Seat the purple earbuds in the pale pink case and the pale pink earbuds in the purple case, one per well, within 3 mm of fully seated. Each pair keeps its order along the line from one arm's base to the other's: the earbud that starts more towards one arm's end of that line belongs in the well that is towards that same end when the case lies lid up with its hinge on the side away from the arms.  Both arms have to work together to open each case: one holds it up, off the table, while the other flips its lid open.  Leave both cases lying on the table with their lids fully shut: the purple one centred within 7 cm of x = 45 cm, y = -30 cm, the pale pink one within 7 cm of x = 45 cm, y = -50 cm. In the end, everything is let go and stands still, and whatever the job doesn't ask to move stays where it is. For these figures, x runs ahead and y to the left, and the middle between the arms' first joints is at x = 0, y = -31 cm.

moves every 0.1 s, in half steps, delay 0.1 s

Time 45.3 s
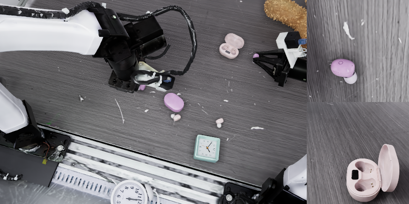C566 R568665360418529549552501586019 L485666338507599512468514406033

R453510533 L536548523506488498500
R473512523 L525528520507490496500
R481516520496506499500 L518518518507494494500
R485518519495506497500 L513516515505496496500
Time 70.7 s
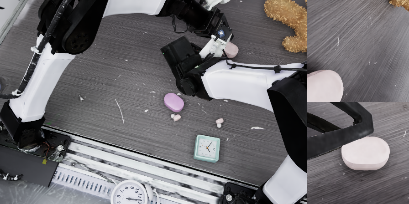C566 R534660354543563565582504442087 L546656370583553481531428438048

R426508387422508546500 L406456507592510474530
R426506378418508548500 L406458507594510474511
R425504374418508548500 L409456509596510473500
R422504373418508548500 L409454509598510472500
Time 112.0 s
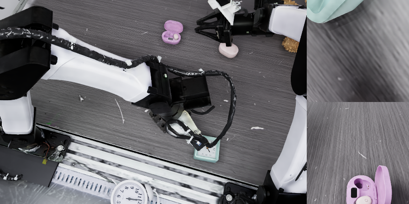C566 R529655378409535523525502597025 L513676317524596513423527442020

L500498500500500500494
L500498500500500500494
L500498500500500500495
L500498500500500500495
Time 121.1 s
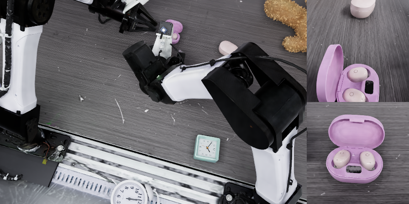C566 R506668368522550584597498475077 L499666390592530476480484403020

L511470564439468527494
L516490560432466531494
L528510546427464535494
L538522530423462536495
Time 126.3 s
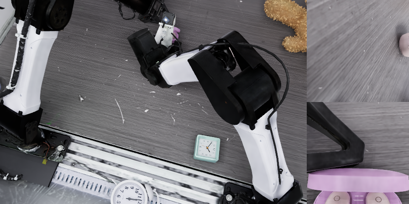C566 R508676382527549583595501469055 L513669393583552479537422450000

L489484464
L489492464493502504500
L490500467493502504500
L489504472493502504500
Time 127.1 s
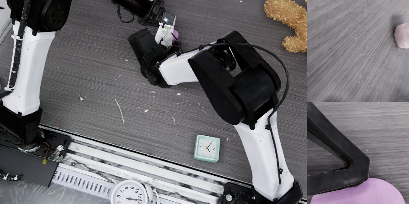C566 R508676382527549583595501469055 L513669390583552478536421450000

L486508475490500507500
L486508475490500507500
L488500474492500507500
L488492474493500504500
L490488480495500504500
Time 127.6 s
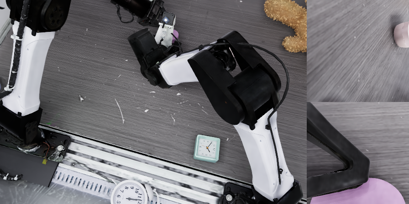C566 R508676382527549583595500469055 L512669389583552478536421450000

L493482492
L496480499501498502500
L497478505
L498478507
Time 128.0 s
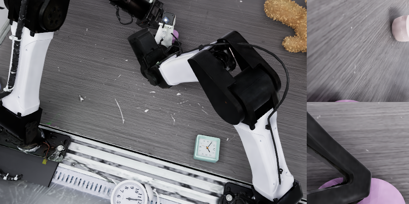C566 R508676382527549583595500469055 L512669387582552477537421452000

L498478507
L498478507
L498478507
L498478507
L498478507
L500478508
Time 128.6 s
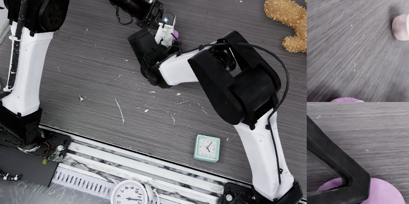C566 R508676382527549583595500469055 L511669387581553476538421453000

L503480510505500496500
L503480511507500496500
L503484510505500494500
L502488508505500496500
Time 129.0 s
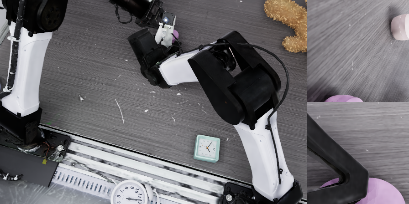C566 R508676382527549583595501469055 L511667387581553477538421452000

L504492505
L504496505
L504498505
L503498503
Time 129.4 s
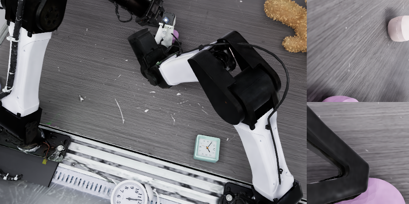C566 R508676382527549583595501469055 L511666388582553478538421451000

hold
hold
hold
hold
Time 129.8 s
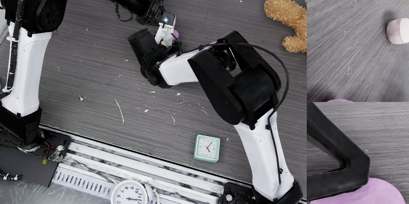C566 R508676382527549583595501469055 L512666388582553478537422450000

hold
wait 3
R500500500500500500521
R500500500500500500521
R500500500500500500514
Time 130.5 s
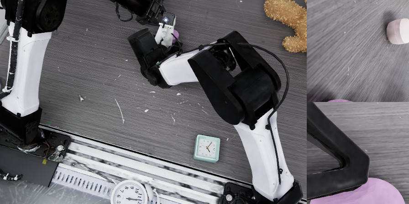C566 R508676382527549583595500469075 L512666388582553478537422450000

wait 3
R496494495
R495488491
R490476474 L494484500
R484464461 L488466502
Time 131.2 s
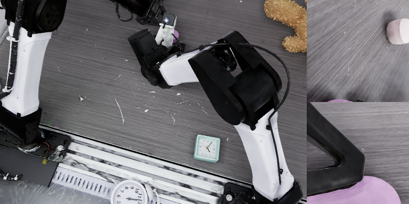C566 R509676381528550582595499468075 L512666388582553478537422450000

R475448445 L470448505
R464432438 L455432511
R467432445507502502500 L455434516499500498540
R476440455507504502500 L460446512497502497540
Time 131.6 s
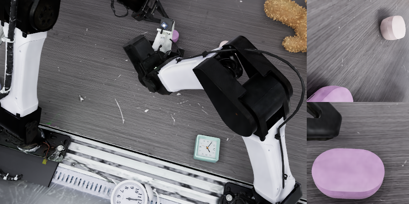C566 R505670371526551582595499470075 L507659390582554480538423449017

R490462474507504502500 L479468498495504497532
R498480486504504501500 L491484490494504500511
R499488496 L498488488496504499506
R494484500506502500500 L502488493
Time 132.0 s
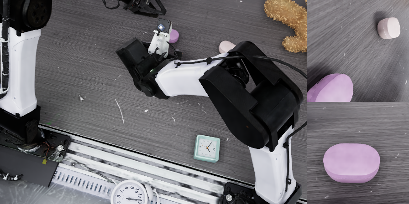C566 R505667368527551581595499469075 L503656391582554479538422450049

R492482502506502500500 L503486495
R492482502506502500500 L503486497
R490484503507500502500 L503488497
R490484503 L504490499
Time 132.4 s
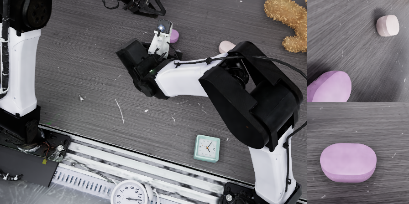C566 R505667367528550582595498468075 L503655391582553478538422450049

R493486504 L501494498
R493488506 L502496499
R495488506
R495492506
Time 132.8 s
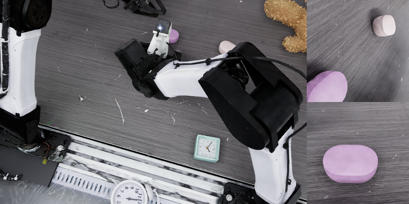C566 R505666368528549582595499468075 L503655391582553478537421451049

R497494503
hold
hold
hold
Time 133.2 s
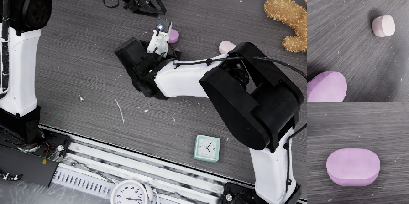C566 R504665368527549583595501468075 L503655391582553478537421451049

hold
hold
hold
hold
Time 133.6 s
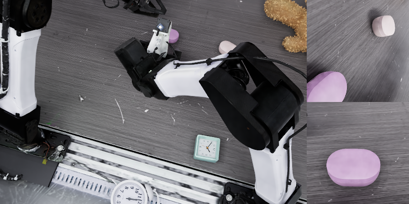C566 R504665368527549583595501468075 L503655391582553478537421450049

hold
hold
hold
hold
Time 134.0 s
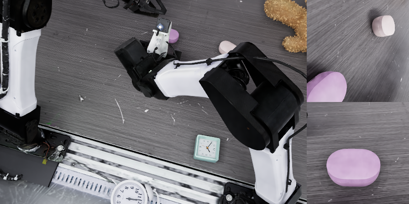C566 R504665368527549583595500468075 L503655391582553478537421450049

hold
hold
hold
hold
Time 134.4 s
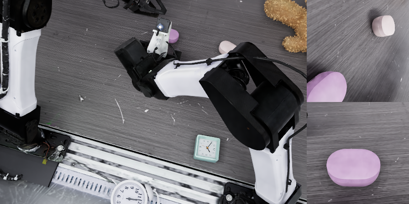C566 R504665368527549583595500468075 L503655391582553478537421450049

done
